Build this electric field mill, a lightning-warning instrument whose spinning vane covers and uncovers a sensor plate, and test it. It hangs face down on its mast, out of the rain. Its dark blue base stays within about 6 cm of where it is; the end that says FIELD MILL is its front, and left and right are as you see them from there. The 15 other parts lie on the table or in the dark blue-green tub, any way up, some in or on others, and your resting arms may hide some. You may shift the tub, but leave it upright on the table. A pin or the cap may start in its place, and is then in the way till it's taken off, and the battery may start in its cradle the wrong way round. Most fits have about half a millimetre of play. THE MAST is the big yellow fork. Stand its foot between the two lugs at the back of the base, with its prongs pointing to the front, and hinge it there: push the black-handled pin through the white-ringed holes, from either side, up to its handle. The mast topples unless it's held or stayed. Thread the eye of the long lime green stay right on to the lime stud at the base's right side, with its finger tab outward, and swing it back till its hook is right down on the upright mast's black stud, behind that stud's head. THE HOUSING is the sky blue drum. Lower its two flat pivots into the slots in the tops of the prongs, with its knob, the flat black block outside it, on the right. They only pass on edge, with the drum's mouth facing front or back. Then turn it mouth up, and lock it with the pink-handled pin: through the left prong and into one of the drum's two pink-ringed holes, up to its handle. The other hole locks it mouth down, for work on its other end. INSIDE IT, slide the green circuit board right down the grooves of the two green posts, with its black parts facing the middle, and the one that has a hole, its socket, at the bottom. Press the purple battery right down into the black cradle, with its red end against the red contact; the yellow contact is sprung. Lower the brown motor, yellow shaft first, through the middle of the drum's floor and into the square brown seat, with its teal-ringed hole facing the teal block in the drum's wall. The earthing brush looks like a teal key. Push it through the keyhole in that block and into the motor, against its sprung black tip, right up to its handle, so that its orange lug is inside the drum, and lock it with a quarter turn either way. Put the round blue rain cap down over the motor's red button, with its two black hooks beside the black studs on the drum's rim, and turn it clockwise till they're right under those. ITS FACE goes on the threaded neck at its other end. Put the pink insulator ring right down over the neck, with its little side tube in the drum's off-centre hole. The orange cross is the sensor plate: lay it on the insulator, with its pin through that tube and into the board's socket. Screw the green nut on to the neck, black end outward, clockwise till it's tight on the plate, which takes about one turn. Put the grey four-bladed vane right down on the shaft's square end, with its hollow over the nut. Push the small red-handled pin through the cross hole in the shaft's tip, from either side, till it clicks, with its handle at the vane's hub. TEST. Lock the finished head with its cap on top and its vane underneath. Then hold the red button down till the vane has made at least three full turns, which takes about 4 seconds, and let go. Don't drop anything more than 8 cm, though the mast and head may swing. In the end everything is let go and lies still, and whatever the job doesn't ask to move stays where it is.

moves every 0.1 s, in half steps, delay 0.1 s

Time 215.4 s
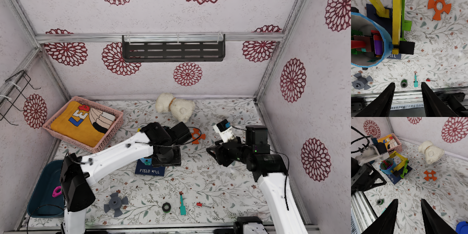C550 R535663351439557555574515566043 L497685343507598518600493503052

R506490500 L549558436476488501500
R506488500 L548562437477488502500
R504488502 L549568442480490502500
R503492503 L546568444482490501500
R501496501 L538572450483492502500
